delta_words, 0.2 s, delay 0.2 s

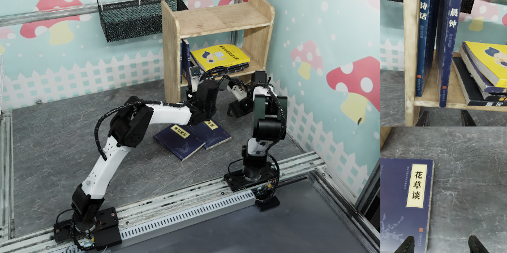R 196 901 1134, -39 75 53, 81 1 59, 52. L 25 769 1137, -27 5 96, 95 -16 27, 27. Camera 1018, 1 66 75, 100 -1 0

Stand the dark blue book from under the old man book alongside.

R left 32 down 2 near 24 tipaway 2 ccw 14 tipleft 5 open 18 L left 33 down 44 near 48 tipnear 16 cw 4 tipright 15 open 5
